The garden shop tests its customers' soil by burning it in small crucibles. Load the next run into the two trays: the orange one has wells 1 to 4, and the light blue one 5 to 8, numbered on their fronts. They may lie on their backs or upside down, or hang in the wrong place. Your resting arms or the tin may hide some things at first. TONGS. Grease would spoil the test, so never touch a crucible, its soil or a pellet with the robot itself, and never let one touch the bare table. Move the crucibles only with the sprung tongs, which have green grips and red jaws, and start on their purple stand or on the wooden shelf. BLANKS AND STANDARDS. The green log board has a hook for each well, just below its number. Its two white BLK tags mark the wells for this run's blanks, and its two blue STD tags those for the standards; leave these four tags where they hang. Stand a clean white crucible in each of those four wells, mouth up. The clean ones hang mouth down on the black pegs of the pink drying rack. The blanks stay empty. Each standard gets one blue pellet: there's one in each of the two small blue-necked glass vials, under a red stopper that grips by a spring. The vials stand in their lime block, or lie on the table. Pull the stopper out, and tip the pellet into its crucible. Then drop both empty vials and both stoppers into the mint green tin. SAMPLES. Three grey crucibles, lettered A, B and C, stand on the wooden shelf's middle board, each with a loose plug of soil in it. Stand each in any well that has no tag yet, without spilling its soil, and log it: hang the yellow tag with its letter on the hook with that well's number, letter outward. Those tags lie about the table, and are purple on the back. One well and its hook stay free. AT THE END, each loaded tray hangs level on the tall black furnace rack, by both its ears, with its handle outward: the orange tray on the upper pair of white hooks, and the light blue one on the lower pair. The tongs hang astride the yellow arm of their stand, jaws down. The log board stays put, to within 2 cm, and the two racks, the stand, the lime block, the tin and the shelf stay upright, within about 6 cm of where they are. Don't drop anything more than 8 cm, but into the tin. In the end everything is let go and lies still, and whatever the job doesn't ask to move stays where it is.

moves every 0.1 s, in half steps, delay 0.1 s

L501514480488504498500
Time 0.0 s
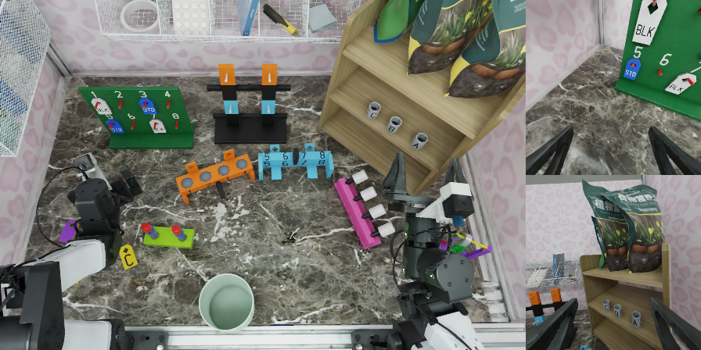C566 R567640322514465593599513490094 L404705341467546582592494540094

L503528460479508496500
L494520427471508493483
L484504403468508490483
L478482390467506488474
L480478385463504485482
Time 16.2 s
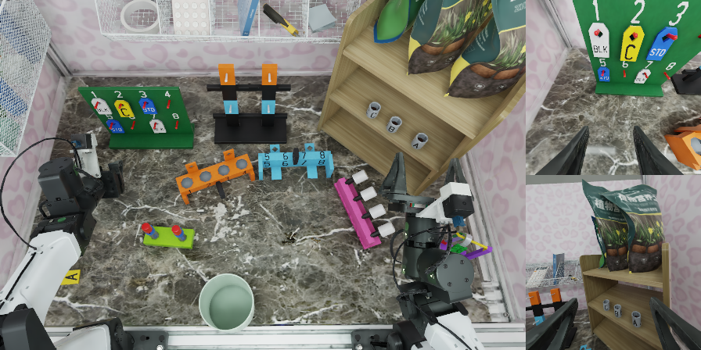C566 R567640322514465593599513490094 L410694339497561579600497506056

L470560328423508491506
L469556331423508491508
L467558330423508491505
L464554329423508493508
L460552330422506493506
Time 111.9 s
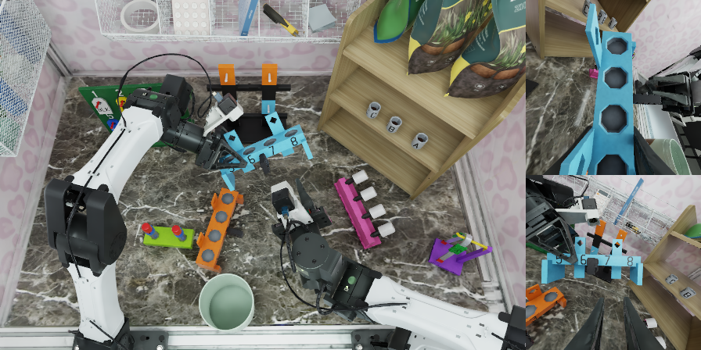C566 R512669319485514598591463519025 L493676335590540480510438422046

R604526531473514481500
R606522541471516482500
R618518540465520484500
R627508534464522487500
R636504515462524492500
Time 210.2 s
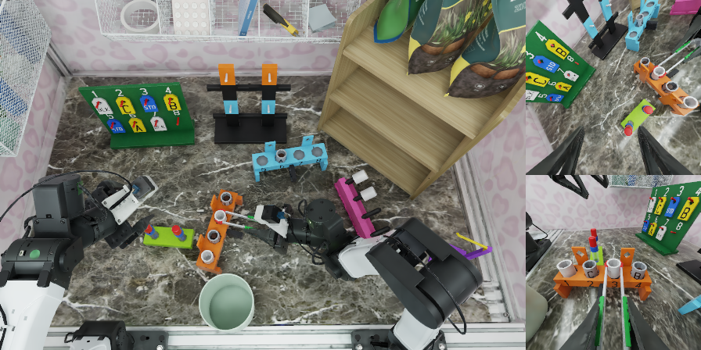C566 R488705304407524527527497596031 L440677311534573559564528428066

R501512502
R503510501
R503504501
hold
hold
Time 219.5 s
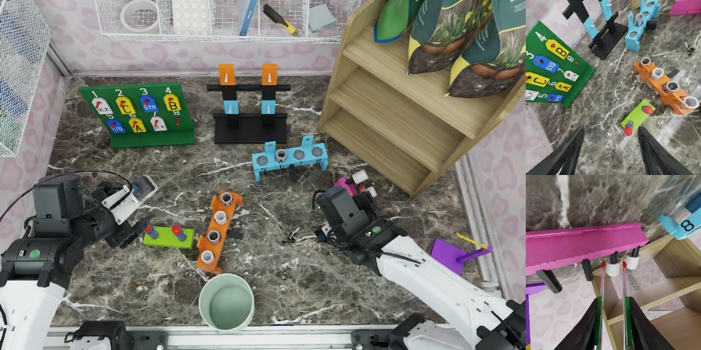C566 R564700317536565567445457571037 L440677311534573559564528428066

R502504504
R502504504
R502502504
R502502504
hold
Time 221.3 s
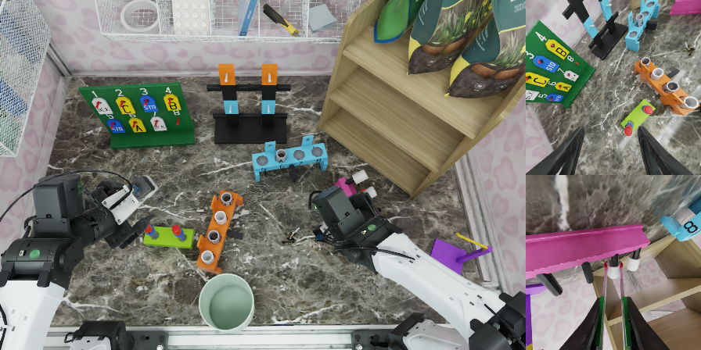C566 R564701317538564567445457572031 L440677311534573559564528428066

R500500500500500500470
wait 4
R503494503
R508490503
R510484509499496503490
R510480513498492505490
R521468524500490506490
R528462532505490507490
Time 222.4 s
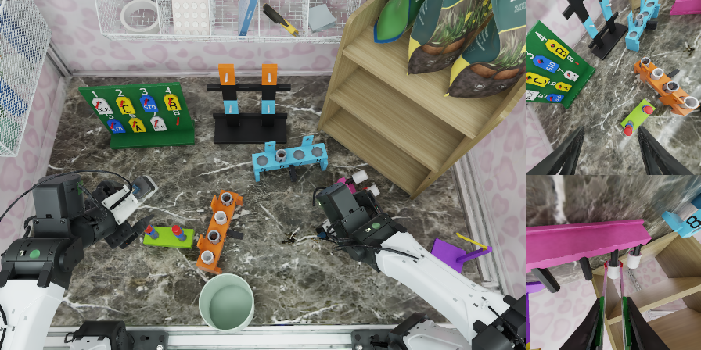C566 R566700318538565566445458572031 L440677311534573559564528428066

R527464528505492507490
R521470519505494507490
R503466512505498513490
R493460509506502519490
R481430517513506531490
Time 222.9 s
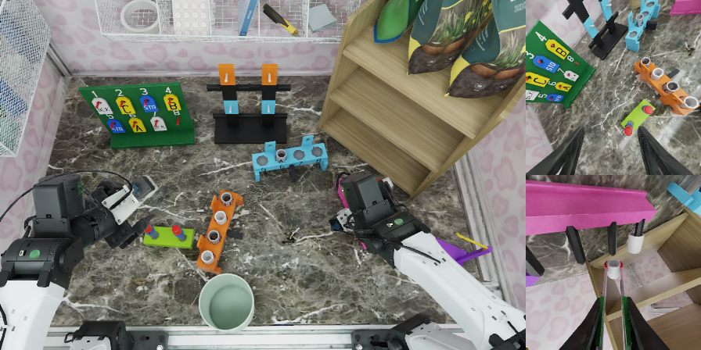C566 R573694322537565567447456572031 L440677311534573559564528428066

R478408520519510540490
R476394521526514548490
R473390520532516552490
R453408522541518563490
R433422527549520573490
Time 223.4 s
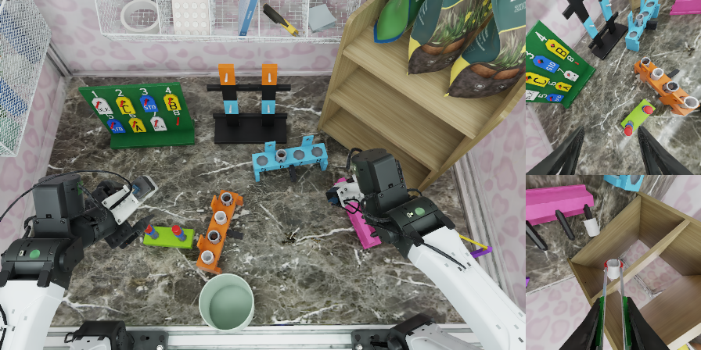C566 R568676327529560574466434567031 L440677311534573559564528428066

R410466518549524582490
R391492513549524588490
R385514500544524592490
R388526492538524592490
R395520492532522593490
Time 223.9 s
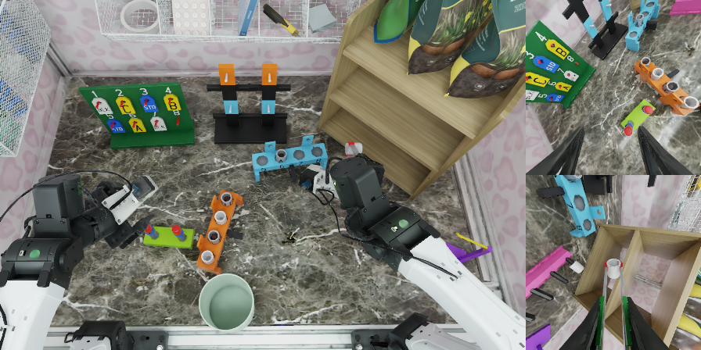C566 R548675329514551585506414551031 L440677311534573559564528428066

R398512494529518592490
R396508504524514596490
R391508513522508601490
R386510528520506606490
R383510537520502611490
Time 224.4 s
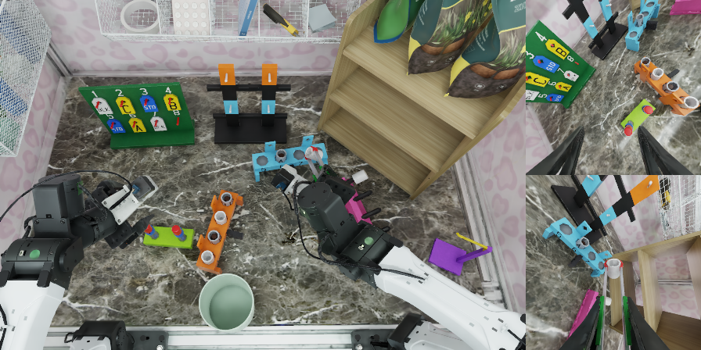C566 R527681328500544590551423538031 L440677311534573559564528428066

R387506540518500616490
R392500536518498618490
R403496527515494615490
R411492520514492611490
R426488509512490597490
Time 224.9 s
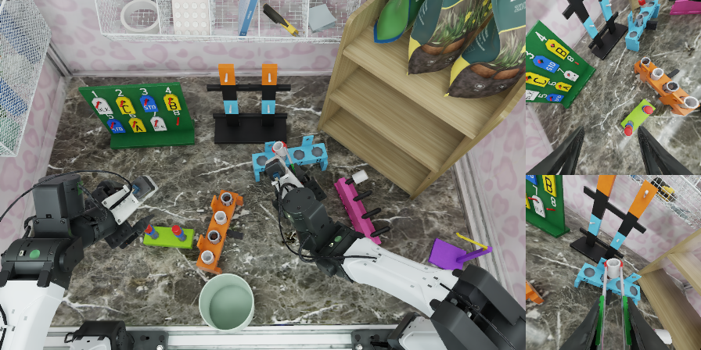C566 R511689334485535592584456531031 L440677311534573559564528428066

R439484504511490584490
R454486499512490566490
R464490496511490554490
R474508494510490535490
R482522492509492522490
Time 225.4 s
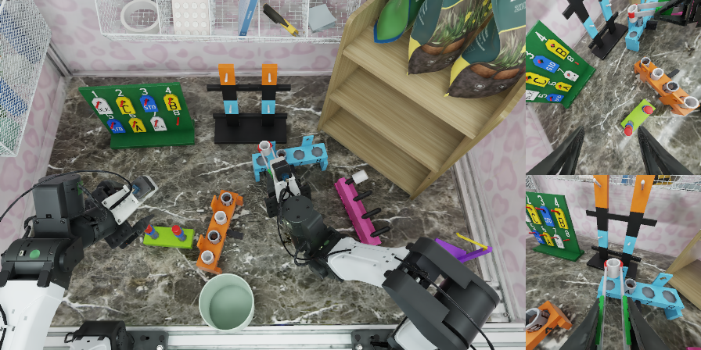C566 R502694336472525593595493530031 L440677311534573559564528428066

R490532491505494511490
R499538492499498503490
R497518493
R495500493504496505490
R495490493505496507490
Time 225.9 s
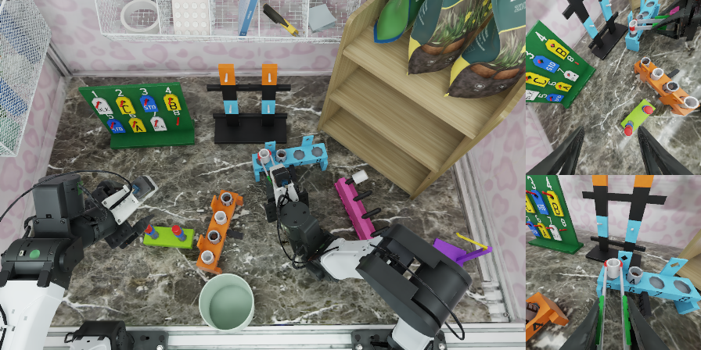C566 R502703336473528592595494530031 L440677311534573559564528428066

R495488493506496508490
R495488493506496508490
R495488493506496508490
R493490494505496507490
R494492496504496505490
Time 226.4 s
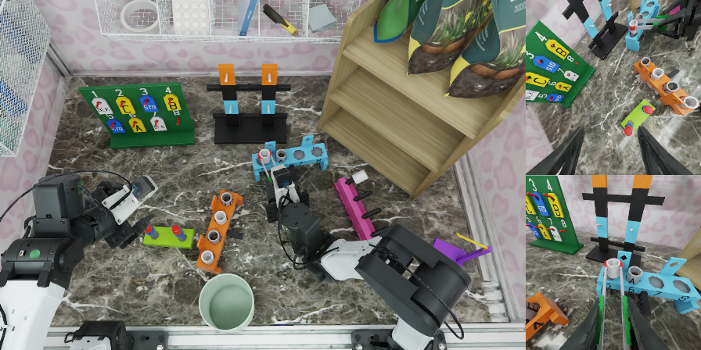C566 R502703336472526592595495530031 L440677311534573559564528428066

R492494497
R495498498
R497502497
R499504498
hold
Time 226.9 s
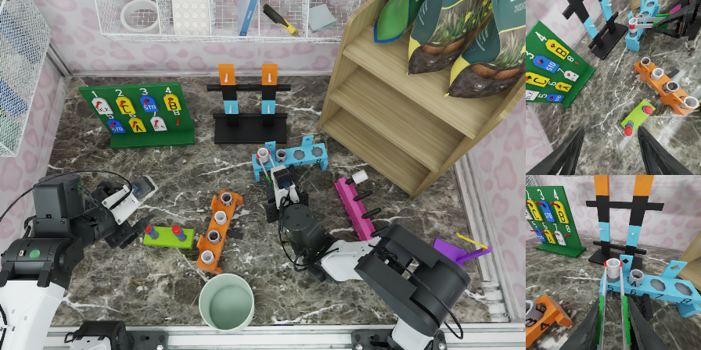C566 R501701336470524593595497531031 L440677311534573559564528428066

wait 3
R500504500
R501508502
R499510503
R499510503
R499506503
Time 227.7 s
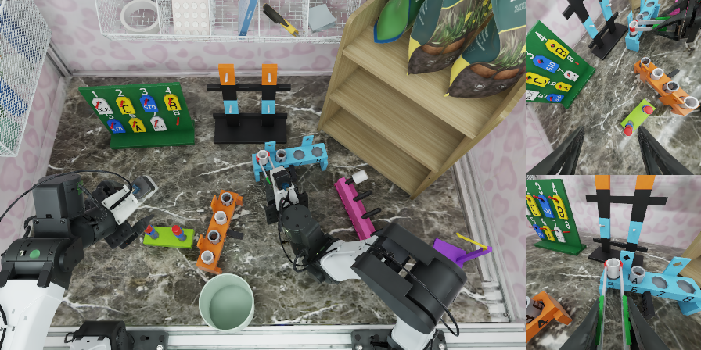C566 R501703335470525592595496532031 L440677311534573559564528428066

R499504503
R499506503
R499510503
R501510502
R501508502
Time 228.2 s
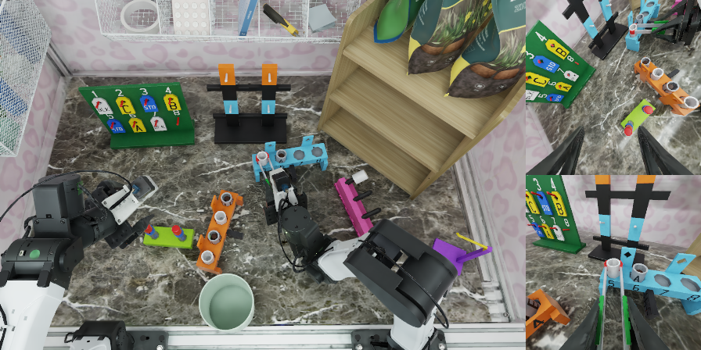C566 R501706336470525592595497532031 L440677311534573559564528428066

hold
hold
hold
hold
R502502499500500500514
R502502499500500500505
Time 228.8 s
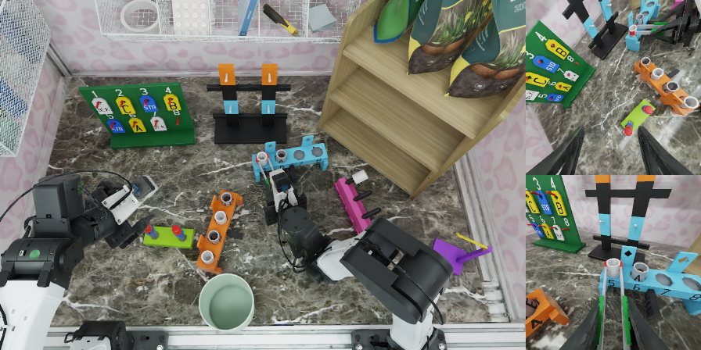C566 R501706336470524592595497532031 L440677311534573559564528428066

hold
R501500502501500502495
hold
hold
hold
